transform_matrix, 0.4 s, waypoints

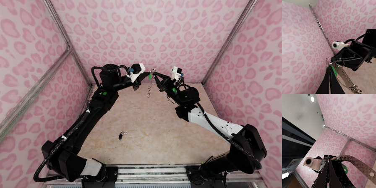R 372 -14 447, 52 71 48, 55 16 -82, 2. L 372 27 452, 43 -90 3, -81 -40 -43, 2. Camera -49 60 800, 64 0 -77, -1 -100 -1
right matrix: 0.661 0.546 0.515 0.372 -0.687 0.163 0.708 -0.014 0.302 -0.822 0.483 0.447; gripper: 0.002
left matrix: -0.402 -0.810 0.427 0.372 -0.160 -0.397 -0.904 0.027 0.902 -0.432 0.030 0.452; gripper: 0.002

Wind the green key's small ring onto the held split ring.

right matrix: 0.774 0.369 0.515 0.374 -0.628 0.335 0.703 -0.012 0.087 -0.867 0.491 0.446; gripper: 0.000
left matrix: -0.556 -0.776 0.299 0.374 0.001 -0.360 -0.933 0.026 0.831 -0.518 0.201 0.452; gripper: 0.000
